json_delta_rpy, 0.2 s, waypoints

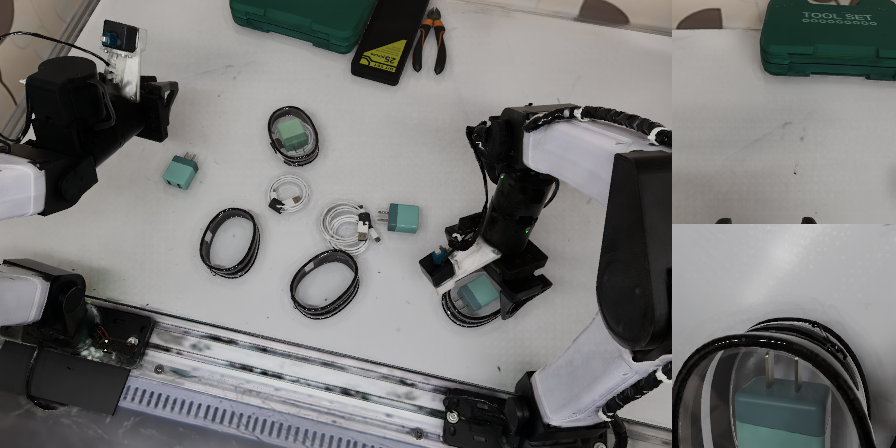R 175 -228 29, -40 -2 -91, 72 62 -33, 93. L 339 274 120, 90 -8 -42, -8 -100 1, 27. Camera -85 -81 698, 42 10 -90, 22 -98 0

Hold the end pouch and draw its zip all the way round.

{"right": {"position": {"x": 0.2, "y": 0.6, "z": 2.3}, "rotation": {"roll": 0.0, "pitch": 0.4, "yaw": 0.0}, "grip": 0.72}, "left": {"position": {"x": -8.1, "y": -19.3, "z": -0.6}, "rotation": {"roll": -1.0, "pitch": -1.1, "yaw": -6.8}, "grip": 0.30}}
